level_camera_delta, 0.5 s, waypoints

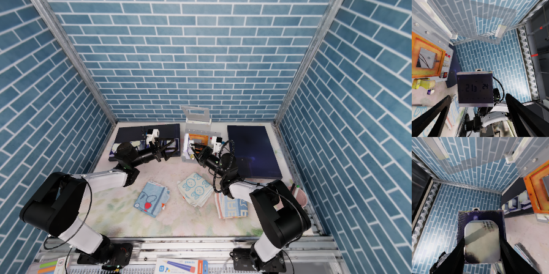R -53 571 410, -79 -9 60, 5 98 20, 50. L -141 559 418, 91 -8 40, 1 -97 -23, 93. Camera 800, 1 77 64, 100 -1 0

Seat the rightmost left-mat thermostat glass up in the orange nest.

R589491509496502469459 L461519516496494533501
